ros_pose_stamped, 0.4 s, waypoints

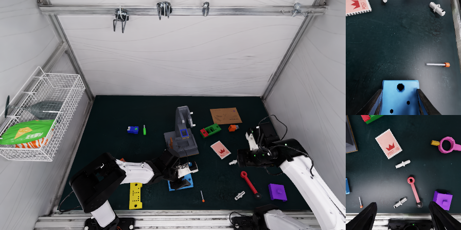R 214 -270 180, 33 0 -94, 1 -100 0, 80. L 192 -20 31, 6 -70 -71, -99 -15 5, 53. Camera -121 56 877, 64 -1 -77, -1 -100 1
right_pose: {position: {x: 0.2140, y: -0.2695, z: 0.1798}, orientation: {x: 0.986, y: 0.004, z: 0.169, w: 0.001}}
right_gripper: {position: 0.0797}
left_pose: {position: {x: 0.1918, y: -0.0204, z: 0.0311}, orientation: {x: 0.706, y: -0.596, z: 0.272, w: 0.268}}
left_gripper: {position: 0.0531}

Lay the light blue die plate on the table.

right_pose: {position: {x: 0.2139, y: -0.2696, z: 0.1804}, orientation: {x: 0.985, y: 0.004, z: 0.171, w: 0.000}}
right_gripper: {position: 0.0805}
left_pose: {position: {x: 0.2014, y: -0.0252, z: 0.0329}, orientation: {x: 0.705, y: -0.594, z: 0.296, w: 0.252}}
left_gripper: {position: 0.0401}
